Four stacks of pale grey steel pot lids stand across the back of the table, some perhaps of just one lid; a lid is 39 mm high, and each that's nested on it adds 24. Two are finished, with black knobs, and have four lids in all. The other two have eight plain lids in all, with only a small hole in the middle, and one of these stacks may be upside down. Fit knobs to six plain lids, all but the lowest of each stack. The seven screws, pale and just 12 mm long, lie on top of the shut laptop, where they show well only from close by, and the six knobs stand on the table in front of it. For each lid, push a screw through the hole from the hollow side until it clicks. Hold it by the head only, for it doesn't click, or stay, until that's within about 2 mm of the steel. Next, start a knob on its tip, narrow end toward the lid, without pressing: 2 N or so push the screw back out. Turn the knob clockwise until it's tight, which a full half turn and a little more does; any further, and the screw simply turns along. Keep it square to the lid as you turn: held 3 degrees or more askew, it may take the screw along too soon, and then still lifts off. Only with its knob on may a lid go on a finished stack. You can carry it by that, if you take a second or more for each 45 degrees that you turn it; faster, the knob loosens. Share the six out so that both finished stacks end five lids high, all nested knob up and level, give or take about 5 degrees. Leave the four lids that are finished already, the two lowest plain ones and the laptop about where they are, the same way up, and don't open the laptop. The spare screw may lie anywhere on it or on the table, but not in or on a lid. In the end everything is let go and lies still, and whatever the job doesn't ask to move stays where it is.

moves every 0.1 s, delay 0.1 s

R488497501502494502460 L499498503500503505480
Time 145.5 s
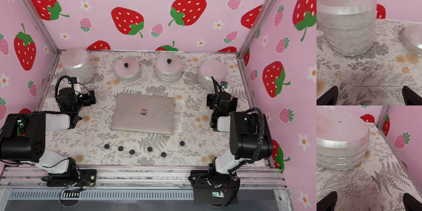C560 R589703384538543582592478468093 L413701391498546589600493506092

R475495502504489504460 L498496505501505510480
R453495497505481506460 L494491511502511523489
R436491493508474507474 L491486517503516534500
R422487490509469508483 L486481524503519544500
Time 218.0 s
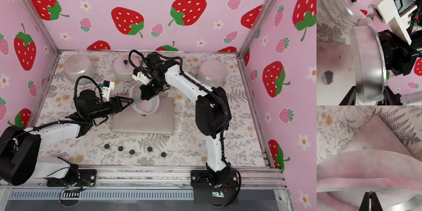C560 R486691372450587498563538568005 L476680362586524544538412473041

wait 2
R500502500
R499503500
R497505501
R495507501499499499500
R494508501
R494508501
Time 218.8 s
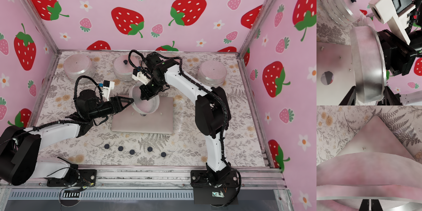C560 R486691372450587498562538568005 L476680362586524544538412473041

R496506500
R496504500 L501497500
R496503500 L501497500
R497503500 L501497500
R497503500 L501497500
R497503500 L501497500
R497503500 L501497499
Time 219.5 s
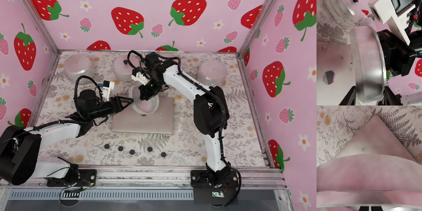C560 R485692373450587497562538569005 L476681363586525545539412475041

R498503499 L501497499
R498502499 L502496498
R498502498 L502496498
R498503499 L502496498
R498503499498499499500 L502496498
R498503499497498497500 L502496498
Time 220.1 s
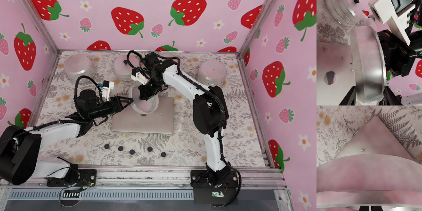C560 R485692373451587497562537569005 L476681363585525545540412475041

R498503499495497495500 L502496498
R499503498495497495500 L502496498
R500503497495497496500 L503496497
R500503496499499499500 L503496496
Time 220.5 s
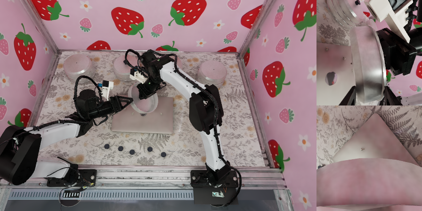C560 R484693374454589493563538568005 L475681364585526546540412475041

R500503496502501503500 L503496496
R500503497503502504500 L503496497
R500501498504503506500 L503494497503502499490
R499498501504503505500 L502492499504501499490
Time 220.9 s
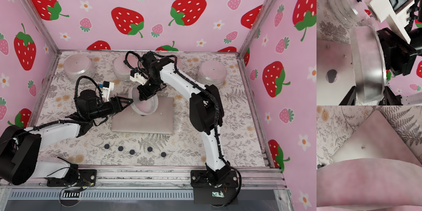C560 R484694373454588493562538569005 L475682363585527545541412477041

R499498501503502504500 L502493500504501499490
R499498501501502503500 L502493500503501499490
R499498501 L502493500503501499490
R499498501 L502493500503501498490
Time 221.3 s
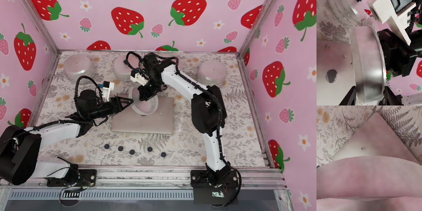C560 R485694373452588495562538569005 L475682363585527545541412476041

R499498501 L502493500503501498490
R499498501 L502493500503501499490
R499498501 L502493500503501499490
R499498501500501501500 L502493500503501498490
R499498501499500499500 L502493500503501498490
R499498501498500499500 L502493500503501499490
R499500500497499498500 L501495499
R498504499498500501500 L501498499
R498504498501501504500 L501498498
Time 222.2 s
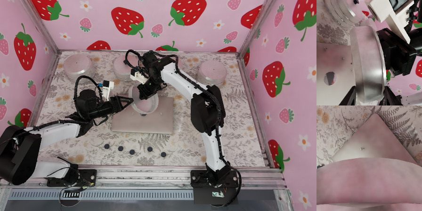C560 R485692373454589495563536569005 L476681363585525546540412474041

R498504498503502507500 L501498498
R498503499505504509500 L501497499
R498500501505504509500 L501495500
R498499501504504508500 L501495500
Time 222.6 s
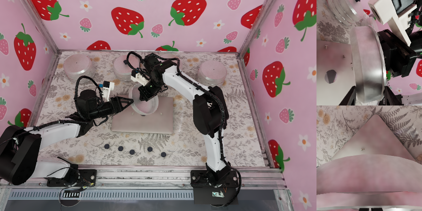C560 R485693373451587499562536570005 L476682363585526545540412475041

R497499502502503506500 L500495501
R497499502501503505500 L500495501
R498499502501502504500 L501495501
R498499501501502504500 L500495501
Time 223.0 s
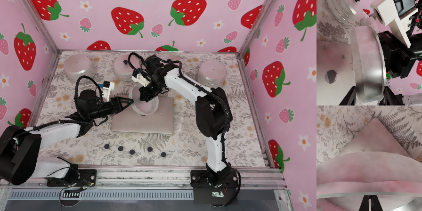C560 R485693373448586501562536569005 L476682363586526545540412475041

R498499501501502504500 L500495501
R498499501500501504500 L501495501
R498499501500501504500 L501495501
R498499501500501503500 L500495501
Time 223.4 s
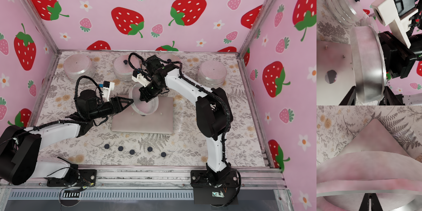C560 R485693373448585502562536569005 L476682363586526545540412475041

R498499501501502505500 L500495501
R498499501501502507500 L501495501
R498499501502502508500 L501495501
R498499501502502508500 L500495501
R498499501502502507500 L500495501
R498499501501502505500 L501495501
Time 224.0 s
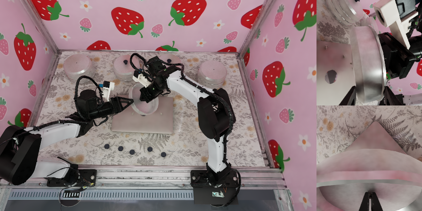C560 R485693373444583504561538569005 L476682363586526545541412474041

R498499501500501504500 L501495501
R498499501500501504500 L500495501
R498499501500501504500 L500495501
R498499501500501504500 L501495501
R498499501500501504500 L500495501
R498499501500501504500 L500495501
R498499501500501504514 L500495501
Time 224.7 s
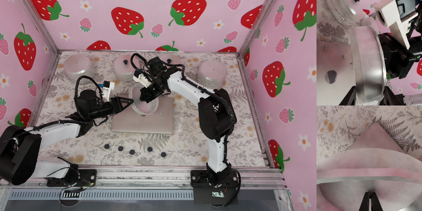C560 R485693373443582505561538569005 L476682363586526545541412474041

R498499501500501503514 L501495501
R499500501501501503508 L501495500
R501501503 L501495500
R501502504502502501500 L501495500
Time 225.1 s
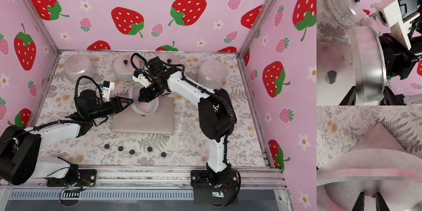C560 R484693372441581503559540569018 L476682363585526545541412474041

R501502503 L501495500
R502502503 L501495500
R502502502501502501500 L501495500
R504502500500502500500 L501495500
R505501499 L501495500
R508499496498502499500 L501495500
R511496494497502499500 L501495500
R517490491496502499500 L501495500
R524483487495501499500 L501496500
R533472485494501499500 L500497501
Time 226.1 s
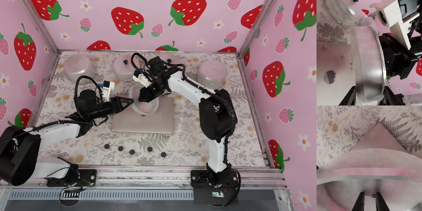C560 R485691371441581503560541569018 L476681362586525544539412473041

R540465482494501498500 L498501504
R547458479496500495500 L495506507498495501490
R552451475498498493500 L492515508495493503490
R552442463502492491530 L490526507490492505490
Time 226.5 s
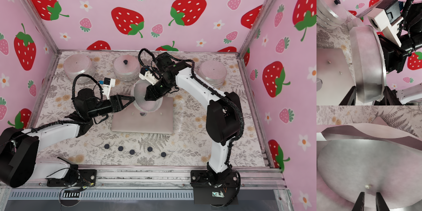C560 R493684368443582499561542567018 L479672361590515541531413462041

R553435454505486489530 L489536506486492507490
R552435442510477487516 L490537505486493508490
R552440434513470485500 L491537503486494508490
R549459429517462483500 L493534501487495507490
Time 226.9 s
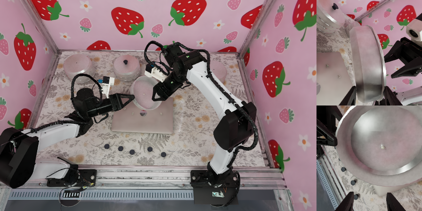C560 R504666358450587498553532579047 L478672362589514543532413462041

R544475428520455482500 L494528499490497505490
R532499436525452483500 L496520498492498504490
R524518446527451484500 L498512498495500502490
R515541455526453485500 L499504499
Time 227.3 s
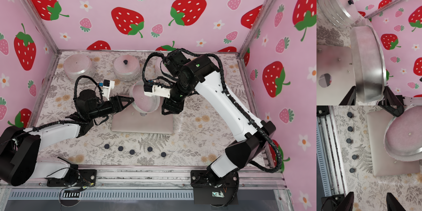C560 R511660337465594498514507599047 L477679362586523545538412472041

R507552467525455488500
R500562476522460491500 L501499499
R494565483520465494500 L502498498
R490568490518470496500 L502498498
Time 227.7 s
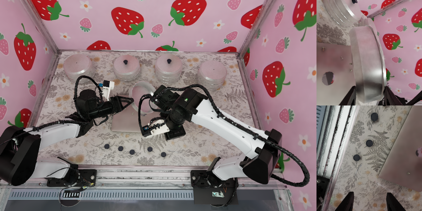C560 R511680321481598500464493593047 L476680363586525545539412474041

R487569493516474498500 L502498498
R490563497512479499500 L502498498
R493558498508484498500 L501498499
R501541497504490497500 L501498499
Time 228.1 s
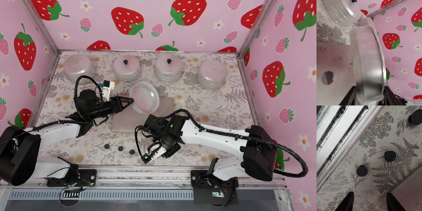C560 R509704314488599504437489577047 L476680362586525544539412473041

R508526494500494496500 L501498500
R509510497
R509503499
R510501499
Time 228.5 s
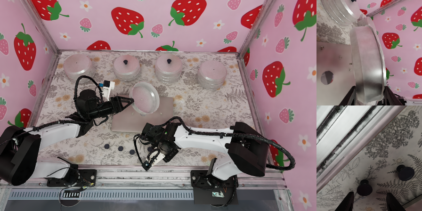C560 R509713313491599504431491572047 L476680362587524544538412473041

R511500499
R512501499
R512501499
R510500499
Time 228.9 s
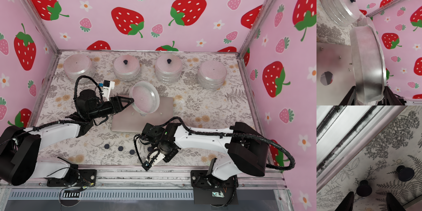C560 R509714313491600504431491571047 L476680362587524544538412473041

R506497499
R504496500
R504498500
R503500500
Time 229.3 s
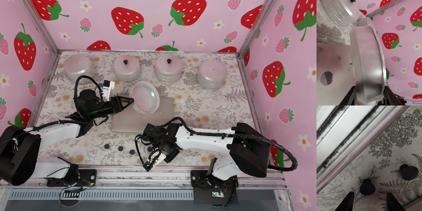C560 R510713313491600504431491572047 L476680362587524544538412473041

R502501500
hold
hold
hold
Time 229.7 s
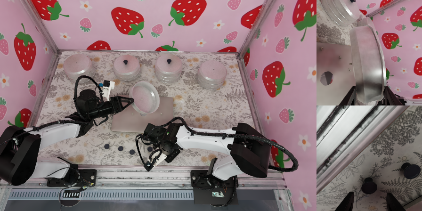C560 R511714312492600504431491572047 L476680362587524544538412473041

R500504500499501498500
R501507500498501496500
R501512501497501494500
R500516502496501492500
R497513502497501494500
R494507502498500497500
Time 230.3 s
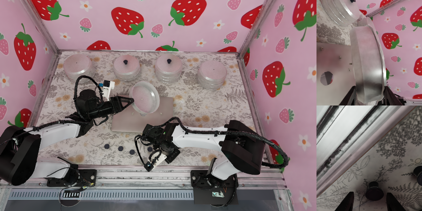C560 R513718312499600501431499573047 L476680362587524544538412473041

R493501502
R492499503
R493499503
R493499503
R493499502
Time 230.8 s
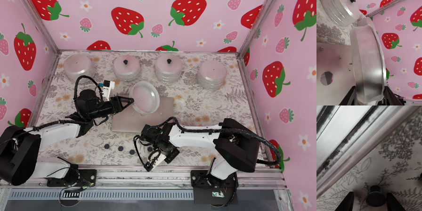C560 R513719312502600499431501573047 L476680362587524544538412473041

R494499501
R496500500
R497500500
R498500500
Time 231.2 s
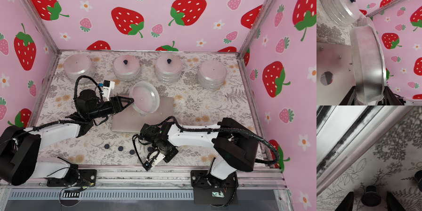C560 R512719313501600500431501573047 L476680362587524544538412473041

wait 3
R498500499
R498500498
R498499498
R499499498500499500500
hold
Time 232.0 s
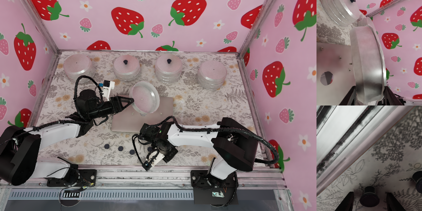C560 R511719313500600499431501573047 L476680362587524544538412473041

R500500498
hold
hold
hold
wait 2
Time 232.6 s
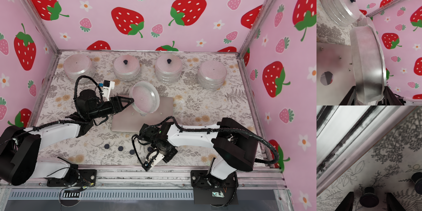C560 R511719313500600500431501572047 L476680362587524544538412473041

hold
R501500500500500499468
R501500500500500499468 L499500501
R501500500500500499483 L499501502501498501490
R502501499500500499493 L498502503503497503490
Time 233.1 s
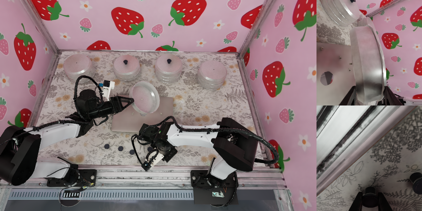C560 R510719313500600500431500572023 L476680362587524544538412473041

R502501499500500499493 L499503504511498508490
R502501499500500499493 L499503504518499513490
R502501500 L502504501528502520490
R502500500 L503505500536504525490
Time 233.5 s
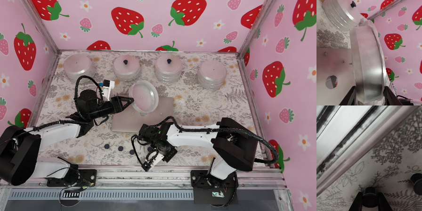C560 R510719312500600499430501572023 L476680363584525548544417465041

R502499500 L503506499541506529490
R502498500500501500490 L502507498543506531490
R502489500501501503490 L502508497544507532490
R502480499502501505504 L502508496545507533490
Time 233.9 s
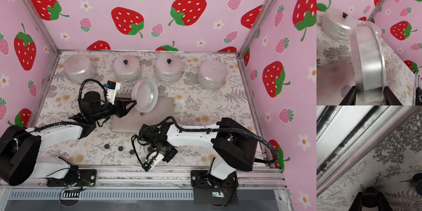C560 R511719312501600499430501572023 L479681363582527551557449436041

R502461503502500508500 L502507497545508534490
R502447506502499509490 L502506498545508534490
R500432514501497507490 L501505498545508534490
R500424521499496505504 L501507498544508535490
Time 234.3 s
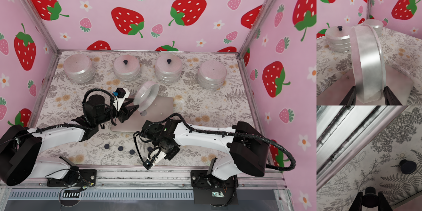C560 R511707313494600502430495571023 L481683361579528554557498418041

R501422529499494504500 L501508498543508535490
R503425532499492503490 L502508498543508536490
R501434540500489502490 L501508498542508536490
R497441547501487503504 L501509498542508537490
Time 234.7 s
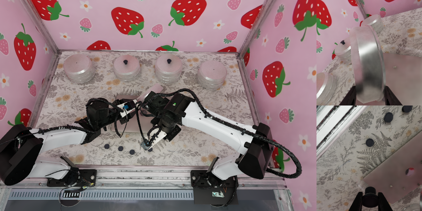C560 R507680327485599506430485570023 L484685360576529558541548422041

R489456565507486506500 L501509498541508537490
R483467579513484509490 L501509498541509538490
R484494578515484507490 L501509498540509538490
R485514574515485506504 L500509498539509538490
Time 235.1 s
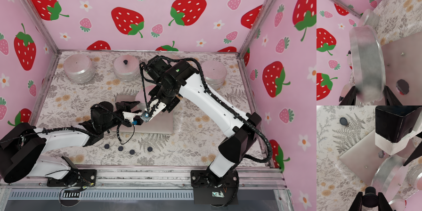C560 R504666349478597513425475562023 L486687358573530562511584447041

R488530553511488503500 L501509497537509537490
R488535539509491503490 L501510496535509536490
R490532521506494502490 L501511494528509530490
R492526513504496502504 L501512493521509524490
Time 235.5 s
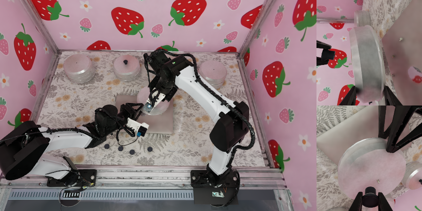C560 R503676364477596517419472552023 L488689357570531564476595480041

R496516508502498501500 L499510495513506515490
R498511504500499500490 L498508496507503509490
R499507503 L497506497504501505490
R500506503500499500504 L497505497502500503490
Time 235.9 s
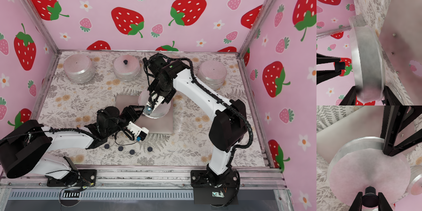C560 R503681364478596516418472550023 L488690356570533563461592496041

R500504503 L497505497
R500504503501500501490 L497505497
R500504503 L497504498
R500504503501500501504 L499502499
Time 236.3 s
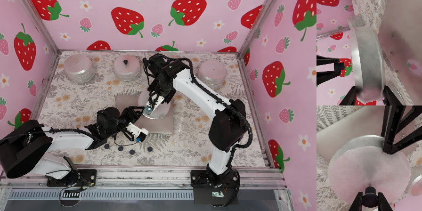C560 R503681364478596516418473550023 L488692356570533564459591497041

R499501503
R499500503501500501490
R499499502
R500500501500500501504
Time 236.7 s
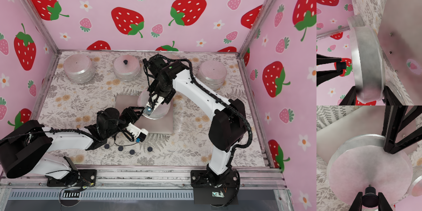C560 R503682365478596516418472550023 L488692355569533564459591497041

hold
R500500500500500500490
hold
R500499499500500500504
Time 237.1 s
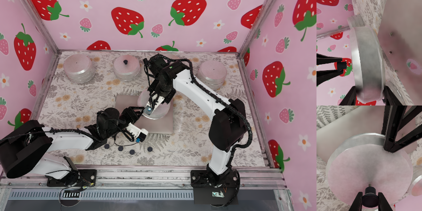C560 R503682365477596517418472550023 L488692355569533564459591497041

R500499500
R500500500500500500490
R500501501
R501501501500501500504
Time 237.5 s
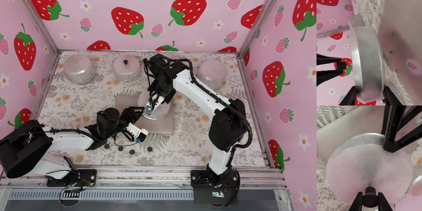C560 R503682365477596517418472550023 L488692355569533564459591497041

R501502501
R500502501499501500490
R500503501
R500504502499500499504
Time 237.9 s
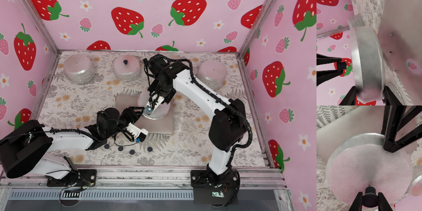C560 R503682365477596517418472550023 L488692355569533564459591497041

R500505502
R500506502499500499490
R500504502
R500503502499501499504
